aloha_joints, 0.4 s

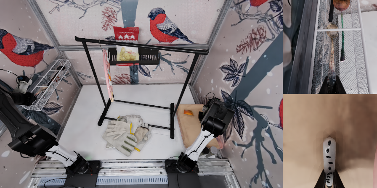R joints -37 119 83 -53 1 -18, 301 -536 18, -1 0 -100, -34 -94 0, 14. L joints 51 97 121 -81 24 47, 288 555 356, 62 14 -77, 1 -99 -17, 11. Camera -128 -58 873, 65 0 -76, -1 -100 -1
[0.895, 1.694, 2.106, -1.408, 0.421, 0.821, 0.12, -0.651, 2.084, 1.440, -0.926, 0.013, -0.312, 0.15]

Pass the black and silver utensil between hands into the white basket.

[0.930, 1.656, 2.103, -1.399, 0.451, 0.796, 0.22, -0.656, 2.090, 1.427, -0.920, 0.011, -0.309, 0.00]
